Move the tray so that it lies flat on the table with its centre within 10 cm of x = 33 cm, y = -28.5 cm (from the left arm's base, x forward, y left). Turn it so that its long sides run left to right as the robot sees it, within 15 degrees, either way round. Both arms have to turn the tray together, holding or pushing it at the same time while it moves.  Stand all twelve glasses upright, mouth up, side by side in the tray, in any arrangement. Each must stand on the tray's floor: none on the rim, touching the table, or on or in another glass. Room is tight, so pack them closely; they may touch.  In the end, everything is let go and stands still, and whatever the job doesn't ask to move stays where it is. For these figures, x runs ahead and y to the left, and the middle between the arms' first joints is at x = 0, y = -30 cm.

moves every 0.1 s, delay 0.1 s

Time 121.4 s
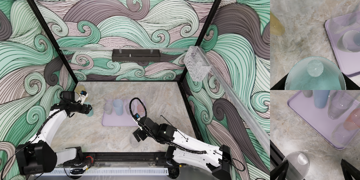C549 R505680317456579543572502569096 L410681361519583553595499468079

R507515484497499493500 L530502479500511499490
R507515485498499493500 L528502483501509499490
R507515484498499494500 L532504484500509499490
R506515481498498494500 L538506483500510499490
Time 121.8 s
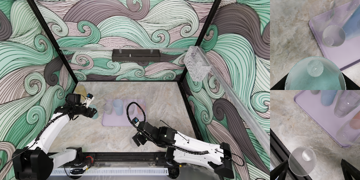C549 R503680311454579541568502573096 L422681355526583550589499455079

R508515486498500494500 L527503488501506500490
R508515489498501493500 L520501493
R508515491499501493500 L517500497
R508514490499501493500 L518500499503498500490
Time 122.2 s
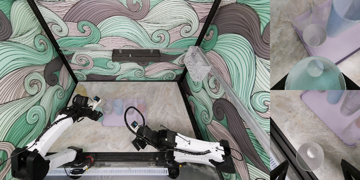C549 R502681306452579539566503575096 L432682352530583546585499447079

R508514492499501493500 L514501500502497499490
R509514494499501493500 L510502501502497499490
R510514497500502493500 L505503501502497500490
R510514498500502493500 L504503502501497500490
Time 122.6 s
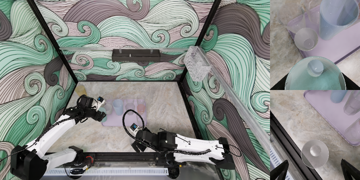C549 R501681304452579538565504576096 L438682351531583547585498447079

R510514498500501493500 L504503501501497500490
R509514498500501493500 L506503501
R509514497500501493500 L507502501
R509513497500501493500 L507502502
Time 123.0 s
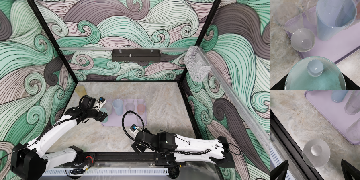C549 R501681302451579538565504576096 L440683351530583547585498448079

R510514498500501492500 L504501503502498500490
R510514500500502492500 L501501503502498500490
R510513501500502492500 L499500503502498500490
R510513502500501493500 L498499503503498500490
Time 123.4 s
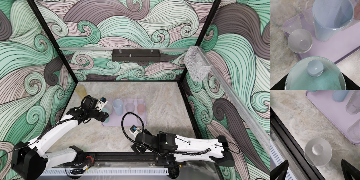C549 R501681302451579537565504576096 L441683351530583547586498448079

R509513502500501493500 L499499502
R509513502500501493500 L499499502
R508511501500501493500
R507508501500501495500
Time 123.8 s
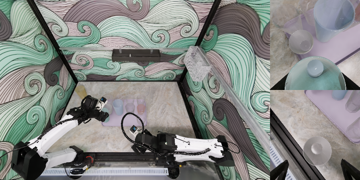C549 R502683302455581537565501576096 L441683351529583548586499449079

R504504501
R502502501 L499498500
hold
hold
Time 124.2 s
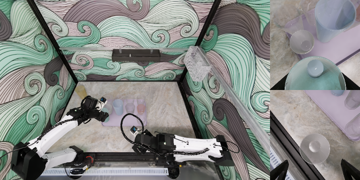C549 R503684302457582538565500576096 L441683351529582549586500450079

hold
hold
R500510500500500500496 L501504500
R501520500 L502507499
R498528503 L503512499
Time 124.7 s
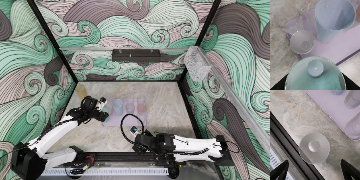C549 R505688302460584537566498576093 L441684351529582549586500450079

R493524505500501504500 L504514500499501500490
R487517507501501506500 L504513501
R486508506501500506500 L504509503
R482503507501499506500 L504510502
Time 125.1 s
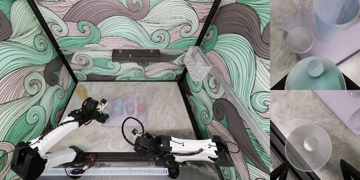C549 R506698303462584538567497574093 L441687351529582549586499449079

R481499507501499506500 L503511502
R481499507500498505500 L503512501
R483500505500497504500 L503511501
R483499505500497504500 L503510501
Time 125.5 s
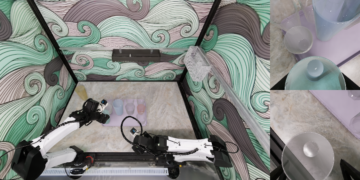C549 R503699305461583540568497573093 L442690351530582549586499449079

R486498502500497504500 L503507501
R486498502499497504500 L502507501
R485497502499497504500 L502509501
R486498502499497503500 L502509500
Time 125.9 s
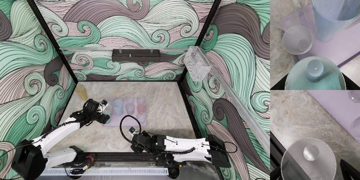C549 R501699307461583540568497573093 L442691351530581550586499449079

R487496500499496504500 L502508500
R488494499499497504500 L502505500
R489493499499497505500 L502504500
R490494499499497504500 L501505500
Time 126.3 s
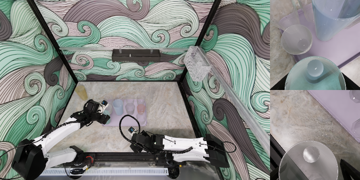C549 R500700307461583540568497573093 L442692351530582550586499449079

R490494499499497504500 L501505500
R491494499499497504500 L501504500
R493495499499498503500 L501503499
R495495500
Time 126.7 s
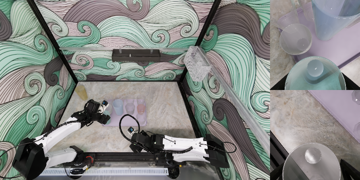C549 R499700307458583538566499575093 L442693351530582548586499449079

R496496500
R497496501
R498498501
hold
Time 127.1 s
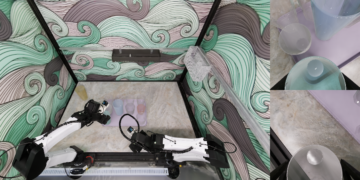C549 R498699307457582537566500575093 L442693351530582548586499449079

hold
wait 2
R501500500501500500475 L500500500500500500519
R501500500501500500475 L500500500500500500519
R501499500501500500487 L499496499500500500513
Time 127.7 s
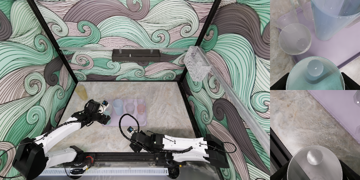C549 R498699307457582537566500575076 L442693351530582549586499449096

R501500500501500500493 L498492497
R501497500501500500493 L496484495
R501494500501501500493 L495474492
R501488501 L490462495
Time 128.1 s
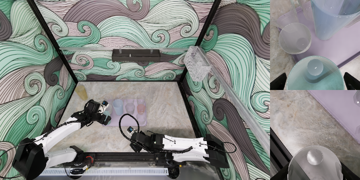C549 R498699307457582537566500575076 L442691350530582548586499449096

R501482502 L485455497
R499479505 L476462504
R497480507 L470471509497502501500
R498485508 L471480509496503502500
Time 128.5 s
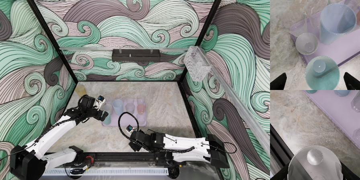C549 R495692308454580538566502575076 L435677354528580553588500453096

R495490512500500496490 L474488512496505501500
R493494515499500496490 L475491514496507501500
R490494516499500496490 L474492517497506500500
R487494517498500498490 L474492520498506499500
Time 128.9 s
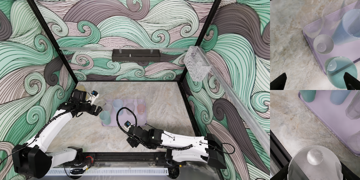C549 R492688313457581540568500573076 L424675361526582551589501454096

R485495518498500498490 L475493521499506499500
R485496518499501499490 L476494521499505499500
R483497519499501500490 L476495523500503499500
R481496519499502501490 L475495524500501498500
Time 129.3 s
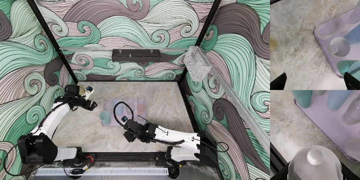C549 R488687320460582540570499572076 L414675370524583550589501455096

R480495521499502501504 L474495524500499498500
R478495522500503502490 L473494526500497498500
R479496522500503502493 L473494527501496498500
R480498521500503502493 L474494526501495498500
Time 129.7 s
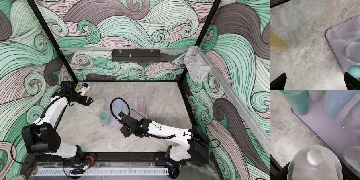C549 R482686327462583542573499569076 L404675379521583551592501461096

R480498523500503502493 L472495527501494498500
R480498524500503502490 L471495529501494498500
R480498523500503502490 L470494529502493498500
R480498523500503502490 L469495529501492498500
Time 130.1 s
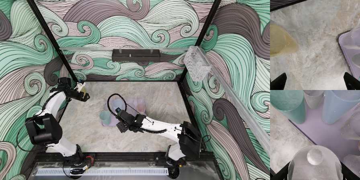C549 R477686335464582543576499566076 L394675388517583553595501469096

R480499523 L468495529501492498500
R482500523500503501490 L468495528501492498500
R487500516 L478497517500495498500
R489500513500501501504 L482497513499496499500
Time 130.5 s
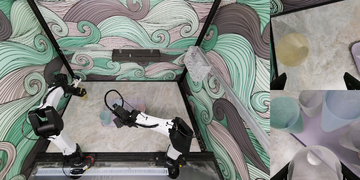C549 R471686341465582545578499563076 L385675397513582556597500477096

R491500512 L484497511499497499500
R491500514500500501490 L483496512499496499500
R491501512 L483499508498496499500
R492501509 L486500505498497498500
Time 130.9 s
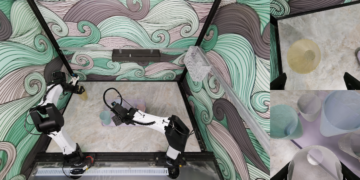C549 R469686345465582545578499562076 L380675402511581557598501479096

R493500506 L490500502498498498500
R493500505 L492500501498498499500
R494500505 L492499501
R493501506 L492499503
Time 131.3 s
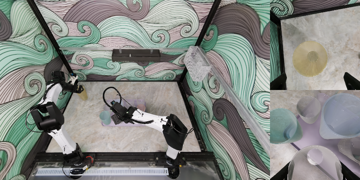C549 R468686347465582546578499563076 L378675404510581557598501481096

R494501506 L490499503
R494502506 L490500502
R495501504 L492501500498500498500
R496501503 L495500498
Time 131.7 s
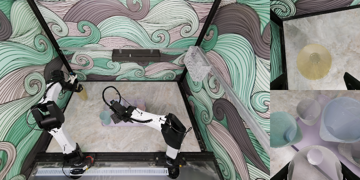C549 R467687348465582546578499563076 L376675406510581557598501482096

R496501502 L498500497
R497501502 L499499497
R497501502 L500499497
R497501502 L500499498
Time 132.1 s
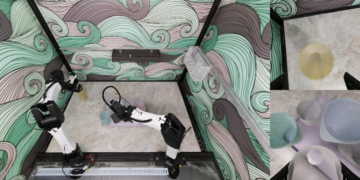C549 R467687348465582545578499563076 L375675406510582557598501483096

R497501501499500501504 L500499498
R498500500
R499499500500500501490 L502501498
L502501499
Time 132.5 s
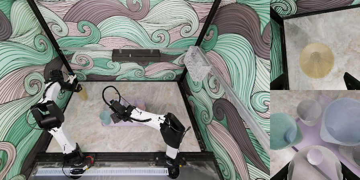C549 R466687348464582545578500563076 L375675405511582556598499482096

hold
hold
hold
hold
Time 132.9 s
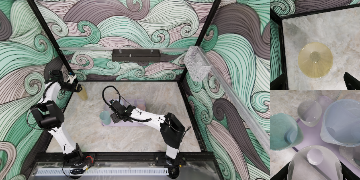C549 R466687349464582545578500563076 L375675405512582556598499481096

R499503501 L501510501
R498507502500500500504 L502520501
R497512503500500499490 L504530503
R497517503499500499493 L506530506
R498520502499500498493 L505523510
R500517501499500499493 L504517511502500502500
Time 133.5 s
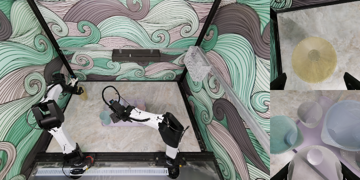C549 R464689350463581545578500563076 L376684405512583554598498481096

R501516500 L504513512
R502517499 L502510513
R503518498 L501508513
R503519497 L500504514
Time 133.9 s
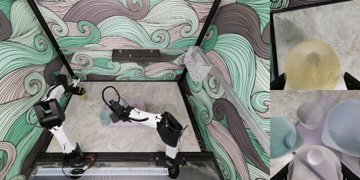C549 R464691351462581546578501563076 L377688407513583554598497480096

R504518497 L499500514503498502500
R503518497 L499497514503497502500
R503518497 L499498514502497502500
R504517497 L499498513502497502500
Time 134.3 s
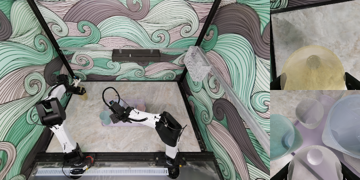C549 R463693351462581546578501563076 L377689410513583554598497480096

R504515497499500497490 L499498509501498502500
R504513497 L499499505501498502500
R504512497 L498498505501498502500
R505512496499500497490 L499499504501498502500
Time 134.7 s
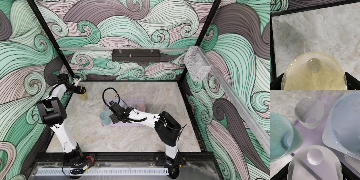C549 R463694351462581546578501563076 L377689412513582555598497480096

R505511496499500497490 L499499504501498502500
R504510497499500497490 L499498504
R502506498 L499499503
R501503499500500499504 L498499502
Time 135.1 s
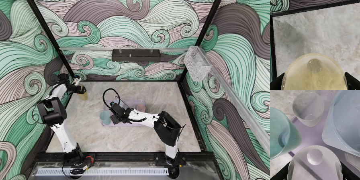C549 R464696350464582545578500563076 L377689412512582555598499481096

R502501499 L499499501
R502500500500500500490
hold
R500498500
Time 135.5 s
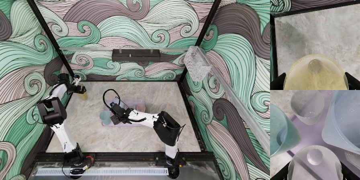C549 R465697350464582544578500563076 L377689413511582556598500482096

R499498500
R499498500
R500498500500500500504
R500498500500500500490
R500498500500500500493
R500498500500500500493
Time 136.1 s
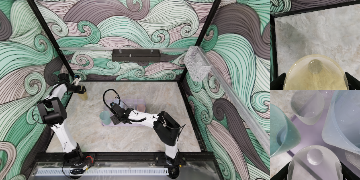C549 R465697350464582544578500563076 L377689413511582556598500482096

R500498500500500500493
R500498500
R500498500
R500498500
R500498500
hold
R500498500
R500498500500500500522 L500500500500500500478
R500498500500500500522 L500500500500500500478
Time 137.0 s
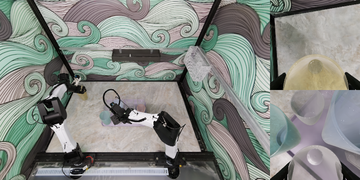C549 R465697350464582544578500563082 L377689413511582556598500482087

R500496500500500500515 L500500500500500500489
R500494499 L500500500500500500493
R501490498 L500495500500500500493
R502486498 L500491499500500500493
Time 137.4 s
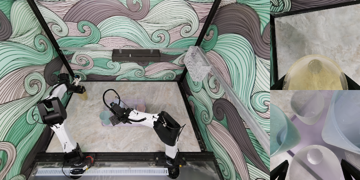C549 R465697350465583544578500563096 L377689413511582556598500482083

R503480497 L502481498
R504475496 L504471497
R507472494 L511461493501502500490
R511472493 L517455487
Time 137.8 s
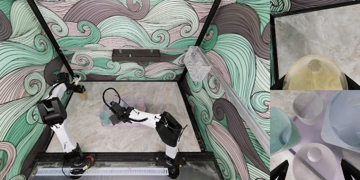C549 R466691349464582544578500563096 L378685412511583555598499481083

R510480494 L516460486501502500490
R512484494 L520456480502503501490
R514488495 L522453478504503501490
R518488494 L527453473504503501490
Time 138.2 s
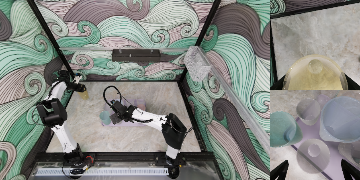C549 R468686348464582545578500563096 L384678408514584553597498478083

R520490493 L530458469503504501490
R523495492 L531465467501504500490
R526502492498500497500 L530471467500504500490
R521506494498500497500 L521479474
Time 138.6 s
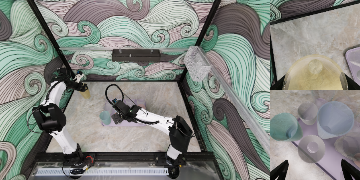C549 R473680346463580546578500563096 L394668400517582554596499472083

R520506494498500497500 L521479474500502500490
R520506494498500498500 L522478472500502501490
R523506494 L527475468501503501490
R519505495 L522477473
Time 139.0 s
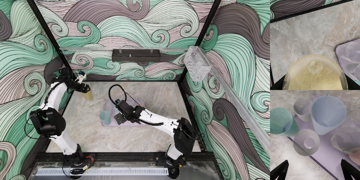C549 R478680345464581547578499562096 L403663394519583552595498468083

R519506494 L521476473502502501490
R519507493497498499500 L522478473501502501490
R522509492497498499500 L527479469500503500490
R517507494497499499500 L521482474
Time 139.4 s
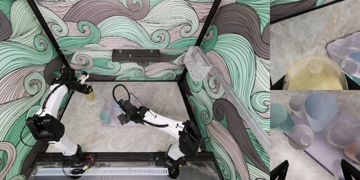C549 R484679344464581547578498562096 L411657387522583552593499463083

R516507493497499499500 L520482473500502500490
R517508493497498499500 L522483472500502501490
R522510492497498499500 L528483469500503501490
R518509493497499499500 L521485474
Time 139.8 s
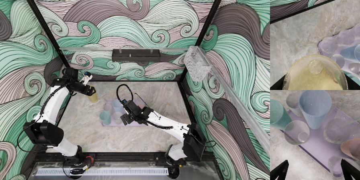C549 R489679344464581547579498562096 L421653380525583551591499458083

R516509493497499499500 L519485474500501500490
R516510493497498499500 L521487475500500501490
R521511493496498499500 L527487472500501501490
R517509493496498499500 L522488477
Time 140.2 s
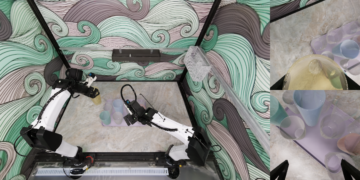C549 R494679343465581547579498562096 L430650373527583549589499454083

R516509493497498499500 L519487477501500500490
R516510492497498499500 L521489477501499501490
R521512491496498499500 L528489475501500501490
R516510493496499499500 L521489480
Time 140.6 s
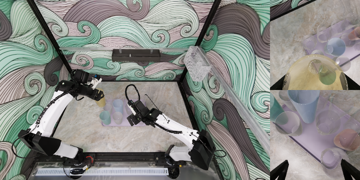C549 R499679342465581547579498562096 L440648366529583548587499450083

R515510493496498499500 L519489482502498500490
R516512492496498499500 L521489483502497500490
R521513491496498499500 L529488480502499500490
R516512491496498499500 L521488484503499499490
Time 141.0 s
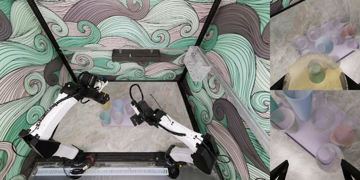C549 R505679342465581548579498561096 L451648360530584545585498447083

R514511492496498499500 L520489489503496499490
R515512492496497499500 L523492490503495499490
R519513491496498499500 L531493488504495500490
R515512491496498500500 L524494493503496499490
